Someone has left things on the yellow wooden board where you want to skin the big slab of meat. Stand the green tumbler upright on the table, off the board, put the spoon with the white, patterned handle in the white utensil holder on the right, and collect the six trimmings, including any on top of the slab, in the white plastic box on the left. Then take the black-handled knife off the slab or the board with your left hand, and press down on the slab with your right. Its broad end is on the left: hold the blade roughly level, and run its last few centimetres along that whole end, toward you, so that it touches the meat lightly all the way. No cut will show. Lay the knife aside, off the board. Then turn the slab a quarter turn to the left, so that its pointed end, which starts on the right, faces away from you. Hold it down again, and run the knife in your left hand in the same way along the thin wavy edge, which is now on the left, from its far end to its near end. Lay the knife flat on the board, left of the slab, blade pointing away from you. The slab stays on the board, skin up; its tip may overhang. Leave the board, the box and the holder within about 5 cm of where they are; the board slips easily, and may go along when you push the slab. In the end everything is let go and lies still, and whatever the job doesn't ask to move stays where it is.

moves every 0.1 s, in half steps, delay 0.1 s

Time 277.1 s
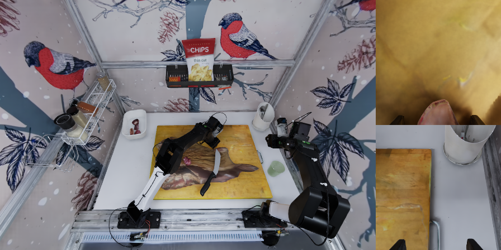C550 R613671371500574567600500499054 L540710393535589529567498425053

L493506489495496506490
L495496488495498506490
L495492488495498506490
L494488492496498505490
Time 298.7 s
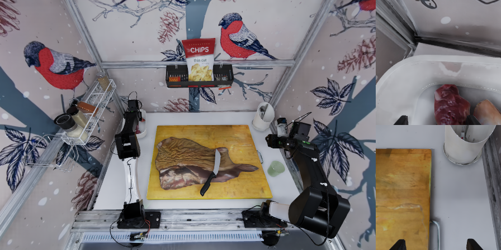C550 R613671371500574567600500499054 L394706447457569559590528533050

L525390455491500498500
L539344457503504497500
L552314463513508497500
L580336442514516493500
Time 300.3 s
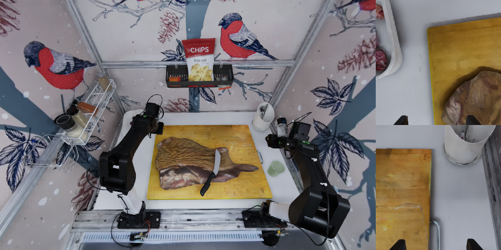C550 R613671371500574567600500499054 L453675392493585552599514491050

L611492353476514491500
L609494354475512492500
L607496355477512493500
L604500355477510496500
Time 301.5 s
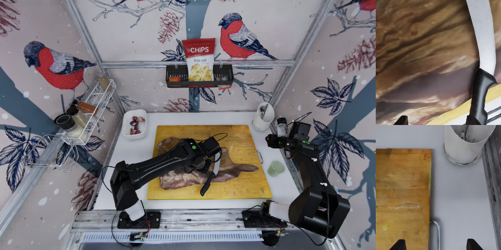C550 R613671371500574567600500499054 L518676331514596525587500451050

L549502432494510508500
L518498457496504507500
L497496476496500507500
L480496486496496507500
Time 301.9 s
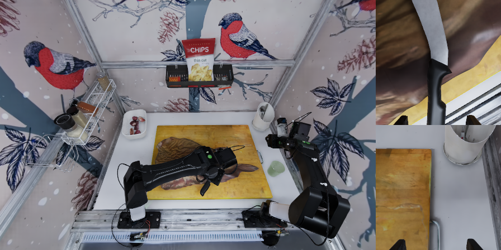C550 R613671371500574567600500499054 L527677324515596523584499446050

L479496488496496507500
L481496489498496506500
L481496489498498506500
L484494491498498506500
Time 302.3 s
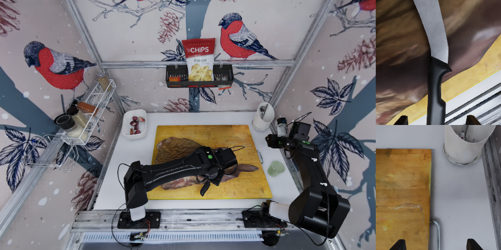C550 R613671371500574567600500499054 L526677323514597522585500447050

L488494493
L494492495
L498496496
L500496497
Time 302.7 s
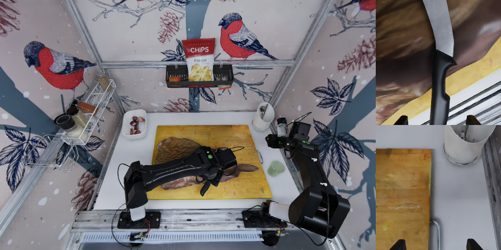C550 R613671371500574567600500499054 L524677322511597521585502447050

L502496501
L502496501
L500496503
L500496503
L502496501
L502496501
L502496501
L502496501
L502496501
hold
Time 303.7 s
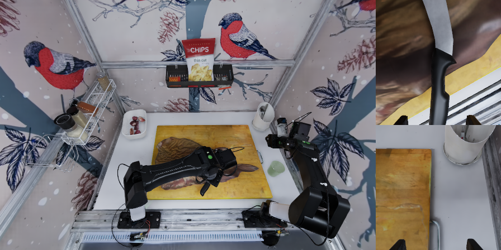C550 R613671371500574567600500499054 L524677322512597521585501447050

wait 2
L502518504
L502538507
L504566511
L503586513499500504500
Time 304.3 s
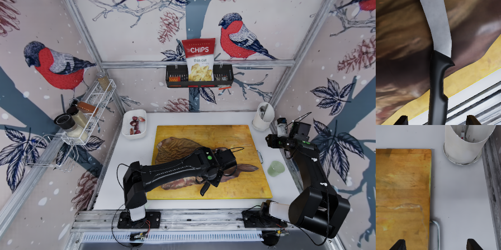C550 R613671371500574567600500499054 L525680322512597521585501447050

L507582514
L510574516
L510570516
L506570515
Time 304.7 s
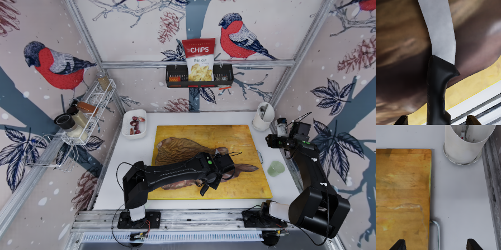C550 R613671371500574567600500499054 L526688323514597522585500447050

L504558511498502506500
L499546507498502506500
L498536506498502506500
L492534504498502509500
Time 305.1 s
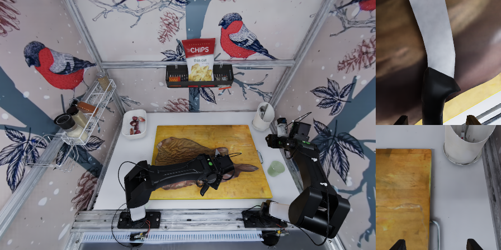C550 R613671371500574567600500499054 L527691324515596523585499447050

L490532502497502510460
L489530504497502510460
L490528502498500509468
L489526501496500507480
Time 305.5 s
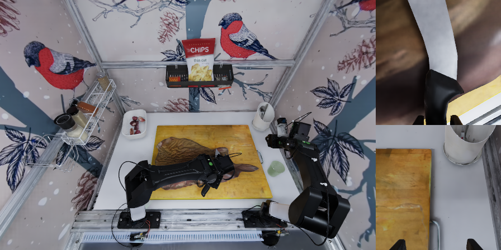C550 R613671371500574567600500499054 L527691324515596523584500446022

L490524502496500507480
L490524502496500507480
L489524501496500507490
L489524501496498507490
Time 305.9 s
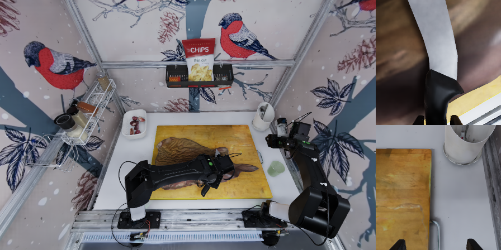C550 R613671371500574567600500499054 L527691324515596523584500446022

L489522501496498507490
L492522501496498507490
L492522501496498507490
L490522499496498507490
L489522501496498507490
L489522501496498507490
L492522501496498507490
L492522501496498507490
L490522499496498507490
L489522501496498507490
L489522501496498507490
L492518501496498507521
L490514499496498507521
L490516499496498507518
L494504498
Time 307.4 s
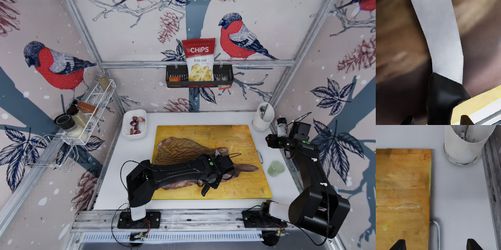C550 R613671371500574567600500499054 L526695325512597522585502447040

L495496496
L498498496
L498498496
L500496497
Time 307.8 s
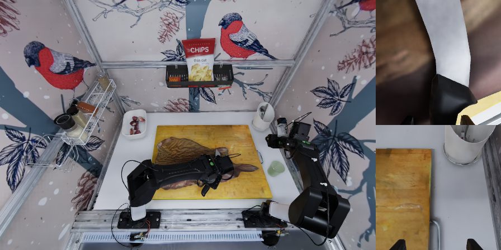C550 R613671371500574567600500499054 L526695325511597521585502447040

L500496497
L500496497
L500496497
L500496497
L500496497
L500496497
L500496497
L500496497
L500496497
L500496497
L498496499
L501496496500500500460
L504498495500500500460
L503498497501500498477
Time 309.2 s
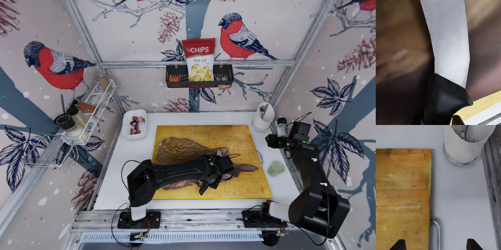C550 R613671371500574567600500499054 L526695325511597521585502447025

L503498500501500498476
L503498500501500498476
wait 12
L485482496498500506490
L469464490495500512490
L462430489494504513490
L462400492495506512490
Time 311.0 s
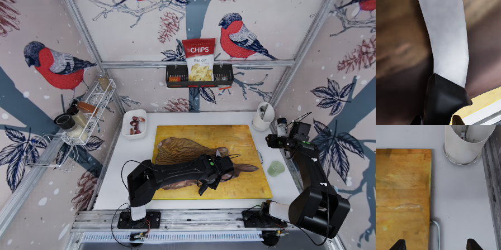C550 R613671371500574567600500499054 L523693323506598519584505447025

R480512483489496504500 L457384508495514506490
R459524468476490506500 L442388519495522506490
R425526453467482509495 L408420541490530512490
R403522445461478509495 L386448561486534517490
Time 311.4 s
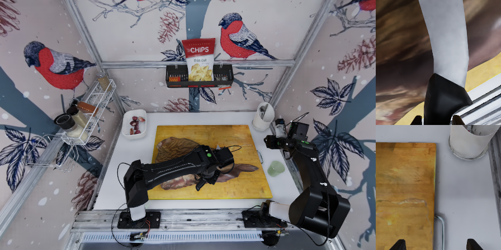C550 R607674368495579561600503504052 L519677326508598519581505441025

R384514442458474506490 L370472574485538518490
R377512438453474503490 L370482576486540514490
R373512437453472494490 L370488574482544506490
R375518437451472487493 L370498571479546500490
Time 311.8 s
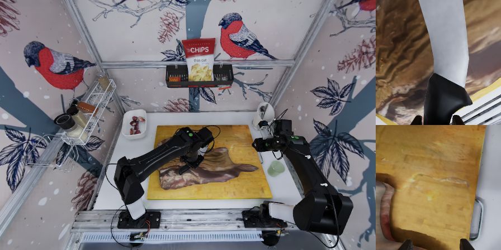C550 R585674362483588544597507523038 L497674342502599512574507433025

R375522434450470482492 L366506570476544501490
R375522434450470479494 L368514567476544501490
R378518437452470476493 L374522569476544498490
R381516439454470471495 L380528577475544495490
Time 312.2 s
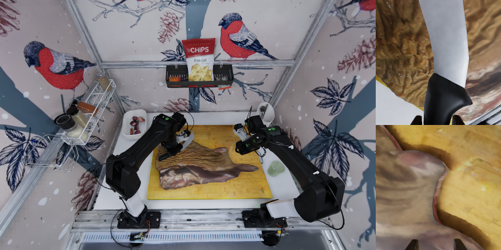C550 R560676354483597519589507545028 L473676355500600503566503425025

R386516443461470465500 L385534584482540487490
R387516444470470461500 L388536583487534481490
R397518452478470464500 L397536573490530478490
R403518463483470467500 L408538569490526478490
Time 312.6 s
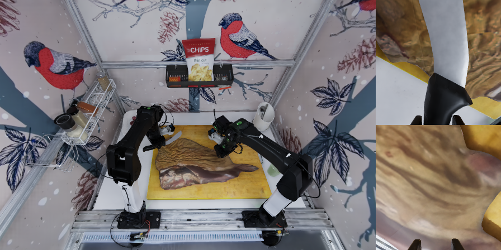C550 R535678348493600503577504563026 L451682369503600496559495419025

R428532484491480479500 L431540560494522479490
R447546497498490490500 L446540551497516482490
R483558496498498493500 L469542518494510485490
R500564500498502493500 L485544496493504486490
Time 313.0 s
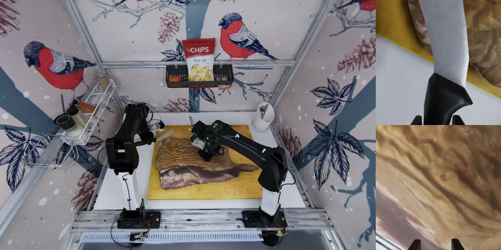C550 R523682346497600500570502571026 L439688378506600494554491417025

R511562496495502491500 L499534489493502489490
R515550494495502491500 L505522488493502489490
R512538495496502492500 L507502498499500489490
R514534493496502492500 L506498500499500489490
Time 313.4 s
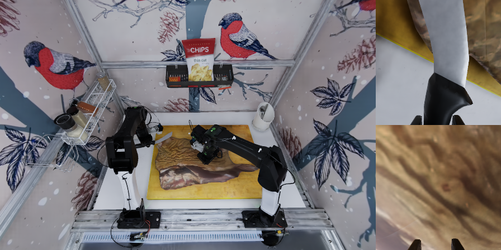C550 R523689346498600499570502571026 L438693377507599492554490416025

R512530495496502492500 L505498497499500489490
R514530496496502492500 L507498495496500489490
R514530496496502492500 L505498494498500490490
R515532494495502491500 L505498494498502493490
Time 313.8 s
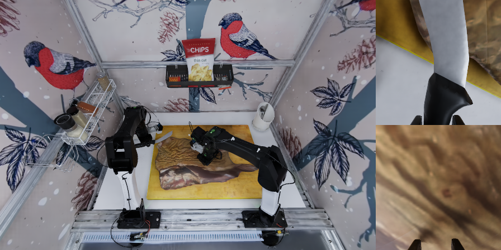C550 R523692346498600500570502571026 L438693377510599493554489417025

R518532491495500491500 L505500494
R519532490495500488500 L502500494
R520528488495500488500 L501500496
R520528488495502488500
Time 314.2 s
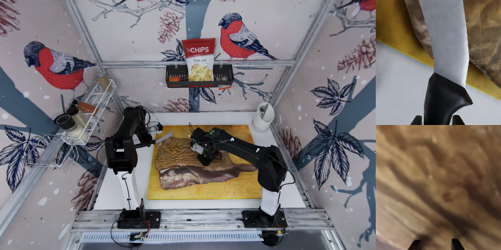C550 R523693346498600500570502571026 L439692377512599492553487416025

R522528490495502488500
R522528490495502488500
R522528490493502486500
R522528490493502486500
R522528490493502486500
R521526491495502488500
R521526491495502488500
R522526490493502486500
R521526491495502488500
R521526491495502488500
R522526490493502486500
R518526491493502486500 L497506487
R516526493495502488500 L497514476499500502490
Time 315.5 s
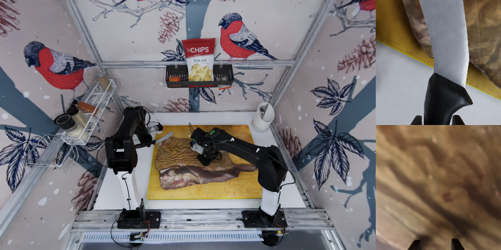C550 R523693346498600500570502571026 L439693376512599491553486416025

R512526495495502488500 L495516469
R511526496495502488500 L492508475505500504490
R512526495495502488500 L490502481509500505490
R511526496495502488500 L489504483510500506490
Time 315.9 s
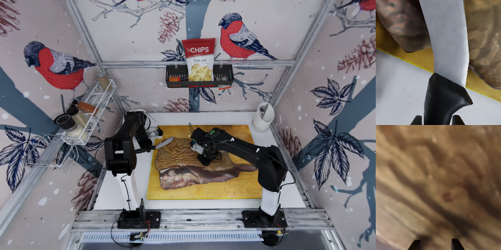C550 R523693346498600500570502571026 L439697369512598486553482417025

R511526496495502488500 L490508481509500505490
R512526495495502488500 L491512477508500506490
R512526495495500488500 L477508475502502507490
R511526496495500488500 L462504473499504507490
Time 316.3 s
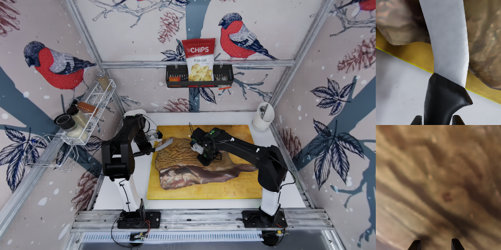C550 R523693346498600500571502571026 L439699366512599491553486417025

R512526495495500488500 L452502473495504509490
R512526495495500488500 L449502470494504510490
R512526495495500488500 L449500468494506510490
R511526496495500488500 L447498463493506512490
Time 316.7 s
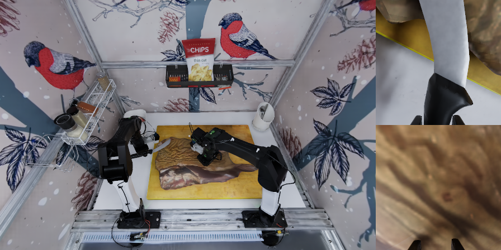C550 R523693346498600500571502571026 L434699363512599491553486416025

R512526495495500488500 L448498459491508514490
R512526495495500488500 L449500458491508514490
R511526496495500488500 L453500453490508515490
R512526495495500488500 L452500449490508515490
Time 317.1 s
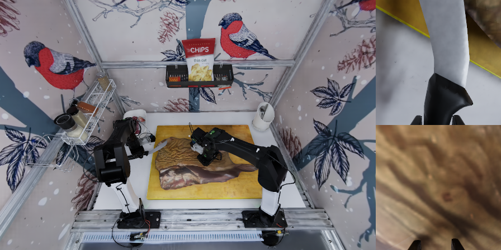C550 R523693346498600500571502571026 L429698360512599491552486416025

R512526495495500488500 L457500446489508517490
R511526496495500488500 L460500442486508517490
R511526496495500488500 L465500439486508517490
R512526495495500488500 L466500435486508517490
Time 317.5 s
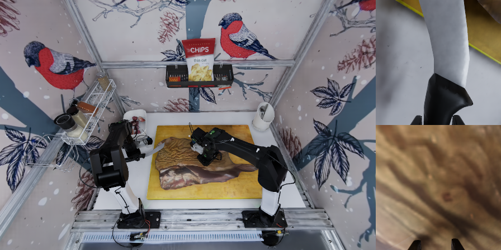C550 R523693346498600500571502571026 L425697356510599492551488415025

R511526496495500488500 L471502429483510517490
R512526495495500488500 L475500430483510517490
R511526496495500488500 L481500429483510517490
R512526495495500488500 L484500426481510516490
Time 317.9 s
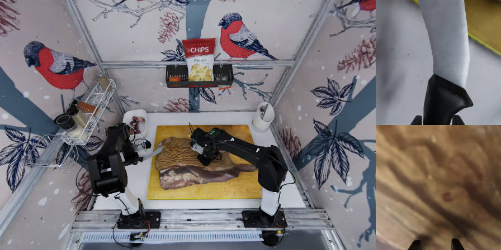C550 R523693346498600500571502571026 L424697349507599491551489415025

R512526495495500488500 L483500423481510516490
R511526496495500488500 L485500422483510514490
R512526495495500488500 L485500422483510514490
R512526495495500488500 L485498425483510514490
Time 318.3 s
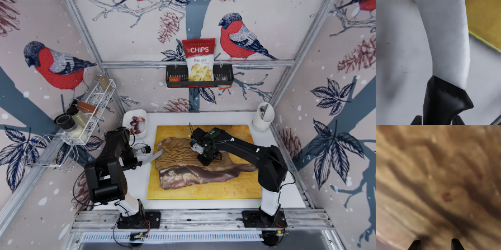C550 R523693346498600500571502571026 L424697342504599490550489414025

R511526496495500488500 L485498425481510513490
R512526495495500488500 L485498422481508513490
R512526495495500488500 L482498425480512512490
R512526495495500488500 L478498429478516513490
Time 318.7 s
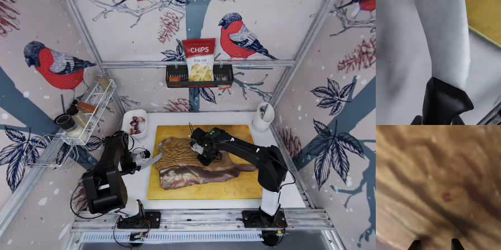C550 R523693346498600500571502571026 L423696335501600491550491414025

R512526495495500488500 L476498435478522513490
R512526495495500488500 L475498437478526513490
R511526496495500488500 L475498440478528513490
R512526495495500488500 L475500443477530512490
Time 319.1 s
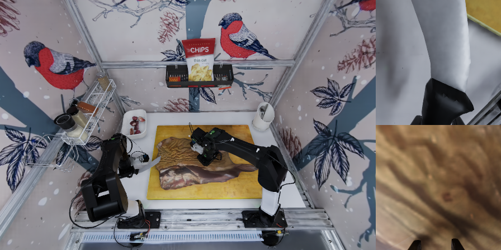C550 R523693346498600500571502571026 L421695331497600490544493410025

R512526495495500488500 L480500444477532512490
R512526495495500488500 L482500443477532512490
R511526496495500488500 L485500443478532513490
R512526495495500488500 L488502443478532513490
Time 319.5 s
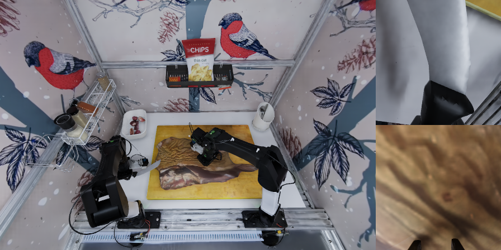C550 R523693346498600500571502571026 L420695327493599490534493406025

R511526496495500488500 L490504447478532513490
R511526496495500488500 L489504451478532513490
R512526495495500488500 L490504453478532513490
R511526496495500488500 L492506454480534515490
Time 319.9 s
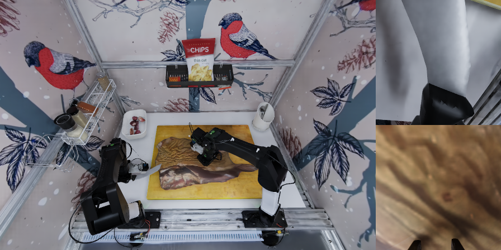C550 R523693346498600500571502571026 L420695324489599489525492403025

R512526495495500488500 L490504455483532514490
R512526495495500488500 L489504460483534514490
R512526495495500488500 L491504458481534513490
R512526495495500488500 L492504460483534514490
